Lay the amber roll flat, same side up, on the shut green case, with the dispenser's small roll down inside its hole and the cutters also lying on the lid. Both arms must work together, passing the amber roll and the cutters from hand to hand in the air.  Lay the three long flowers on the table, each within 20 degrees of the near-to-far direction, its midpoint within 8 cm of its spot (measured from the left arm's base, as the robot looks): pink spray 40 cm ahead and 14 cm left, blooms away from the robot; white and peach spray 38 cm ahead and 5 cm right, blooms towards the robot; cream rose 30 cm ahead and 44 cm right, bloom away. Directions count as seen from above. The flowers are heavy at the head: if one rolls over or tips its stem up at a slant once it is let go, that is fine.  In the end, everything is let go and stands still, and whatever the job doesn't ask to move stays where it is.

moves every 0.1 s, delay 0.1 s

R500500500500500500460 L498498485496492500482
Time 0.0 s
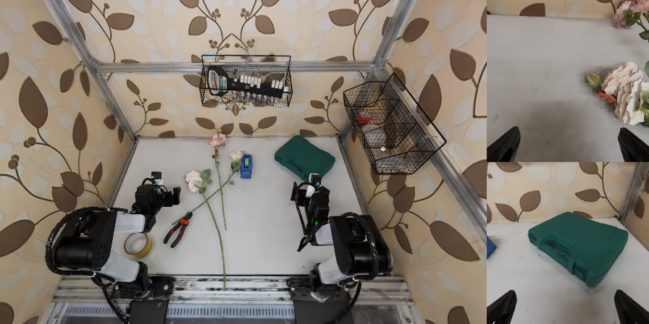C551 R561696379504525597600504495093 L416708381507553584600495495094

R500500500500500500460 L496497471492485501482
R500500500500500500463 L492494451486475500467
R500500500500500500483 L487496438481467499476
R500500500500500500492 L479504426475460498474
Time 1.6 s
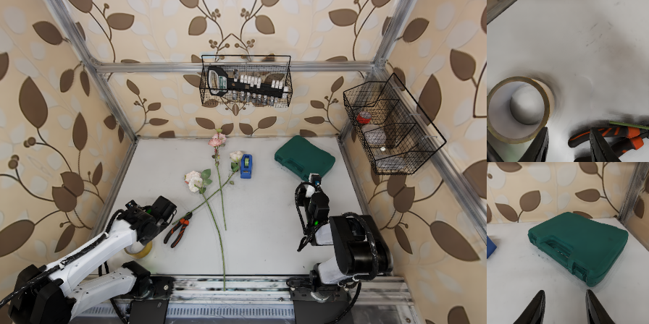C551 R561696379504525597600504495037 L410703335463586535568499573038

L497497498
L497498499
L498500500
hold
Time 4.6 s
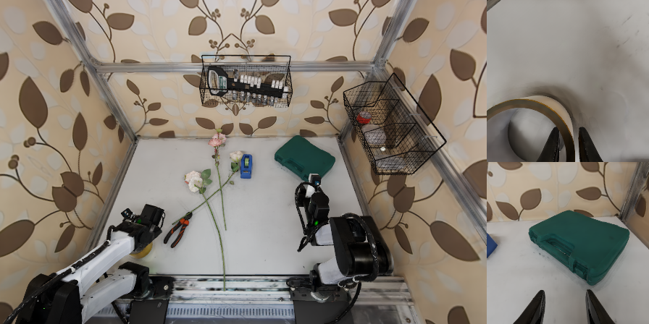C551 R560696378502527596600504497037 L400717334462586534568501573015

R462481488485468499500 L499500499500500500488
R452484483479460497500 L499500499500500500488
R445493476473454494500 L499500499500500500488
R439499469469449491500 L500489500
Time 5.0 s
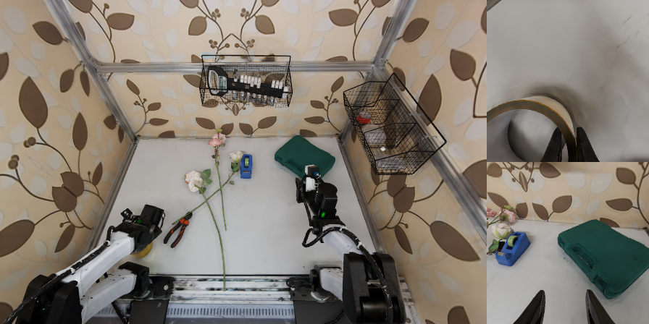C551 R551683377477532592597502524037 L400717334462586535568501573012

R437499463468447488500 L500477500
R437496458470445486500 L509461503500507500490
R437496454471445484500 L519449507501514500490
R440494450474445481500 L540455507500530500490
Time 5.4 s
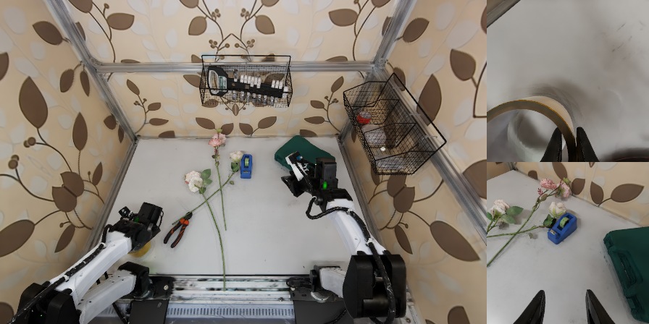C551 R534675374445556562575500566037 L401710335463585536570500572012

R443491448476446479500 L554466504498542501490
R444491452481451480500 L563477502496551502490
R446492455483457481500 L566479504497553502490
R455501465487473486500 L570477508499555501490
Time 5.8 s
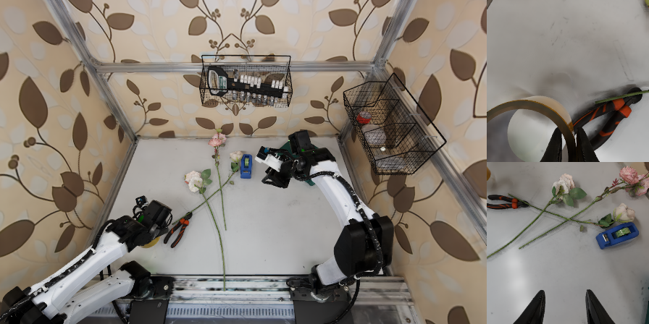C551 R513668367437575520532502595037 L418700336481586548593500536012

R463505476490486490500 L573475511500557500490
R483508484492495494500 L577473514501558499490
R494505492494499496500 L581473514502560498490
R501502496496501498500 L584471514503562496490
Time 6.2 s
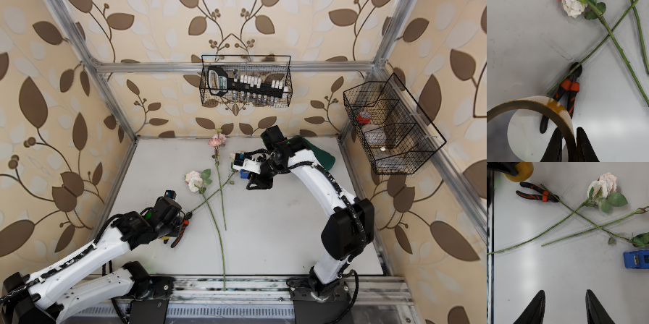C551 R501668361442581502513506599037 L437695337506588547598503483012

R502501497496501499500 L586470512504563494490
R501500497497501499500 L587467512504564493490
R501500497497501499500 L588467510504565493490
R500500498497501499500 L585468508504563492490
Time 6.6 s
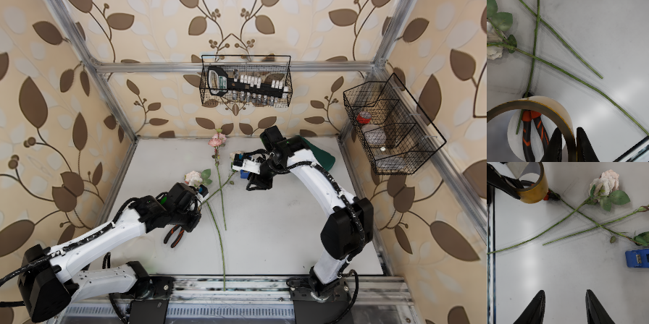C551 R501668360443582502513507599037 L458691340529590533574501432012

R501501499 L581469505504561492490
R500502499 L569472500503554492490
L558476497502547493490
L537483493501533494490
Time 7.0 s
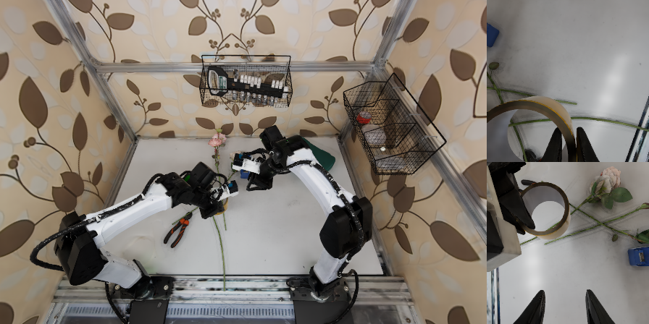C551 R501668360443582500514509599037 L479685345544589513529500404012

L522488491500521494490
L512491491500512495490
L511491494500508495490
L511490496500506495490
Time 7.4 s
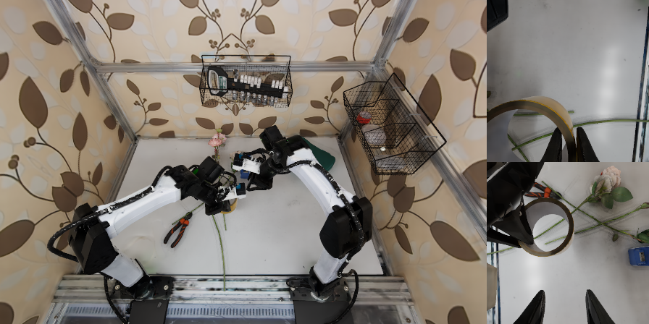C551 R501668360443582500514510599037 L483684343546588504511499401012

L512490497500505494490
L511491498500504495490
L509493500500502496490
L506496502
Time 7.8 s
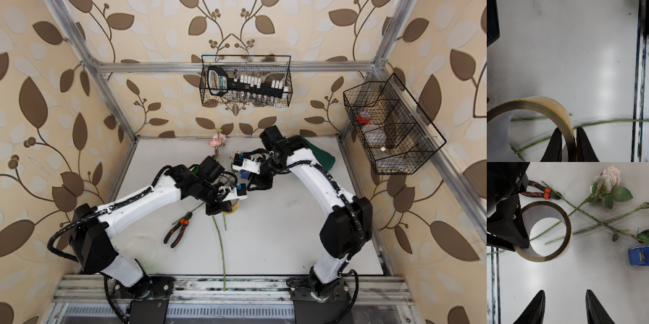C551 R501668360443582500514510599037 L485682342549587502507498400012

L503499502
L501501502
hold
hold
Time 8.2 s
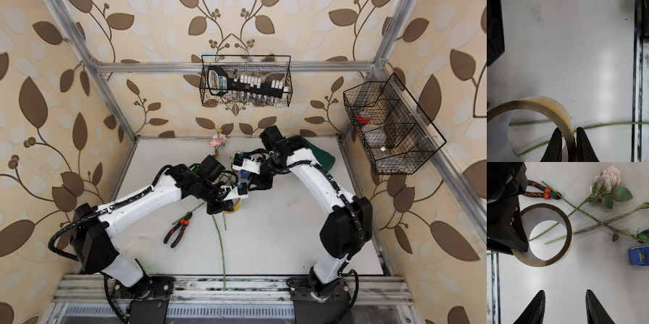C551 R501668360443582500514510599037 L486681342551586502506498400012

hold
hold
hold
R486502503500497500500
R471504507501494500500
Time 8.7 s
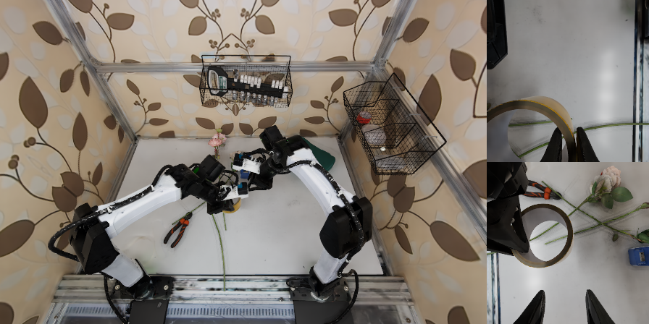C551 R501668360443582500514510598037 L487681343551586502506499400012

R454509510501491500500
R445512511502490500500
R455516508503494500500
R469518506503498500500
